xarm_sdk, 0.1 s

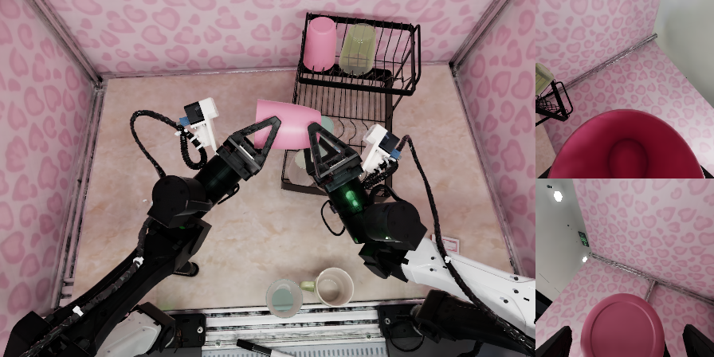R 297 -29 386, 79 47 38, 44 -1 -90, 90. L 312 37 396, 57 -74 35, -54 -1 84, 78. Camera 27 52 860, 38 -1 -93, -4 -100 -1
right.set_servo_cartesian([297.2, -28.7, 385.8, -67.0, -12.4, -64.3])
right.set_gripper_position(844)
left.set_servo_cartesian([311.6, 37.1, 396.4, 67.4, -23.8, 47.2])
left.set_gripper_position(730)

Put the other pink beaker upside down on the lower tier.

right.set_servo_cartesian([302.1, -23.0, 395.4, -65.8, -11.5, -63.1])
right.set_gripper_position(846)
left.set_gripper_position(341)
